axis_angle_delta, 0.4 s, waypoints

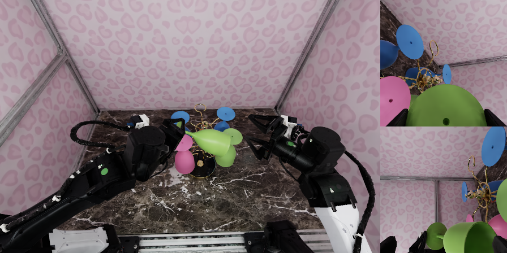R 249 -183 414, 75 65 -11, -5 -11 -99, 94. L 254 45 410, 85 -42 -31, 12 -42 90, 74. Camera -102 16 858, 64 -2 -77, -3 -100 0

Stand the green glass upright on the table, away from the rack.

right position: 0.5 1.2 2.2; rotation: 0.88 -0.45 -0.17 5.3
left position: 4.4 -1.8 2.6; rotation: -0.95 -0.30 0.12 18.7; gripper: 6.2
